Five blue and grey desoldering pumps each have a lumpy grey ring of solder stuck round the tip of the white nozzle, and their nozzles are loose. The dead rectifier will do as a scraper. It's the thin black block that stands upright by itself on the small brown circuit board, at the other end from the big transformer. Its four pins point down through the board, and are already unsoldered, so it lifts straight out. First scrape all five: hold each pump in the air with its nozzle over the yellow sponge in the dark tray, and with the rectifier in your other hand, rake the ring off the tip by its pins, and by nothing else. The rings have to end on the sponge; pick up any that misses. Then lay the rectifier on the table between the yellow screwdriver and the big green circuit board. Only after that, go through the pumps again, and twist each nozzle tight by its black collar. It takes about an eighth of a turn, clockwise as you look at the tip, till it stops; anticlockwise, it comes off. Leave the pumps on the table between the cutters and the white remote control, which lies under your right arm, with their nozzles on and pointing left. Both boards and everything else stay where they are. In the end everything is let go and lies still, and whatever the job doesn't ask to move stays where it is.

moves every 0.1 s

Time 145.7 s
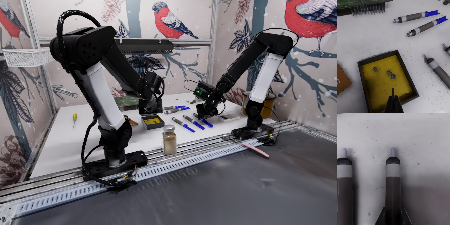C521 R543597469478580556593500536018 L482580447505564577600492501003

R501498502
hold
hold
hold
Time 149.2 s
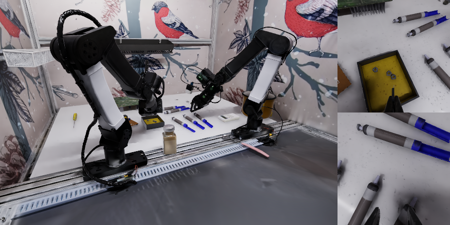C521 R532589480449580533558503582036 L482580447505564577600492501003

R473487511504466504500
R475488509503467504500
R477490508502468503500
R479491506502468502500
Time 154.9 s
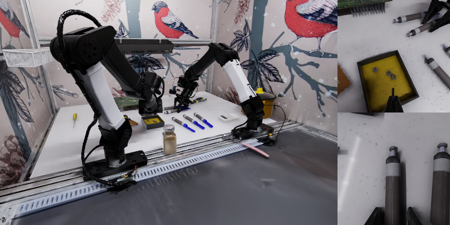C521 R510598499448579467446501584036 L482580447505564577600492501003

hold
hold
R501500500500501500464
R501500500500501500464
R501500500501501499484
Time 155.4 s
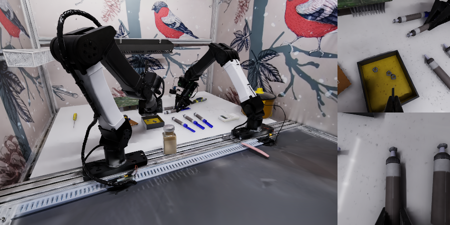C521 R510598498448578466446501584018 L482580447505564577600492501003

R501500501501500499484
R501500501501500499484
R500494502503500500490
R499487504504500501490
R499480503504501501490
R498472503503501501490
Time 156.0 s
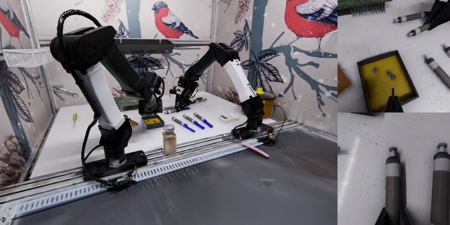C521 R510598499448579467446500584018 L482580447505564577600492501003

R497463498501503500490
R496456493499506499490
R495457485496511497490
R494461478494515496490
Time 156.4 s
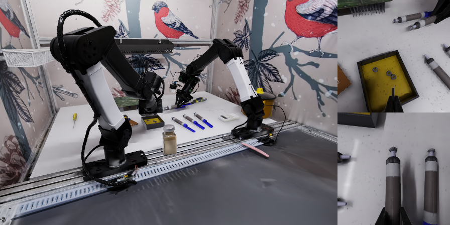C521 R511589497447580470452502588018 L482580447505564577600492501003

R493471466490518493490
R492480462487521492490
R491483464487523492490
R491483468488524492490
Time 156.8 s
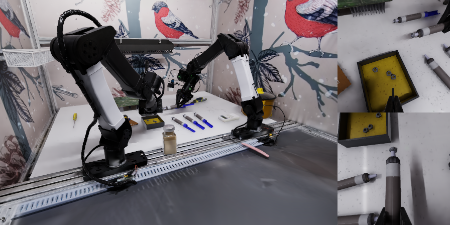C521 R511586484451581468469519593018 L482580447505564577600492501003

R490481470489525493490
R489480471490525494490
R489481470489525493490
R489481469489526493490
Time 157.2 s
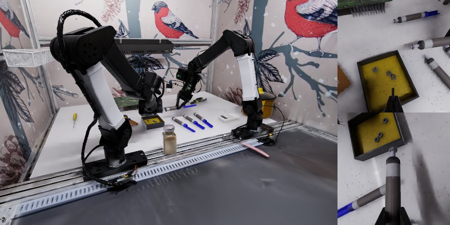C521 R511584472453582468493532594018 L482580447505564577600492501003

R488482469489526493490
R489483469489526493490
R488483471489525494490
R487485473490524495490
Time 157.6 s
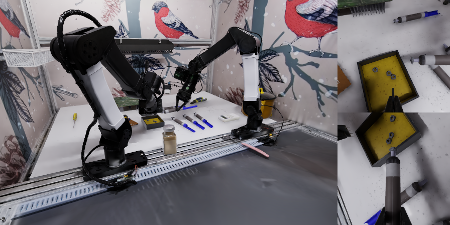C521 R510582460455583468517543589018 L482580447505564577600492501003

R488487482493519497490
R486490486496515499490
R484493490498512501490 L501501501
R484494491499510502490
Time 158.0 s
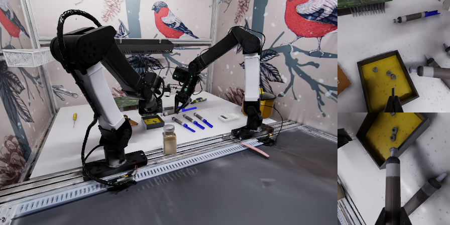C521 R508583454456584468532548582018 L482580447505564577600492501003

R483493493500507503490 L501502502
R482492496501505504490 L502501503
R482493498502503505490 L503500504
R484495498502502505490 L503499504
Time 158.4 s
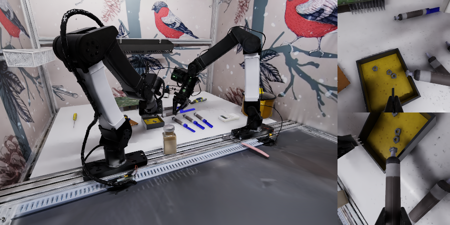C521 R506584452455584469535548580018 L482582447504565576600492501003

R486496497502501504490 L504499506
R487497496502501503490 L505499507
R488496496502500503490 L505500508
R489496496502500503490 L505498508
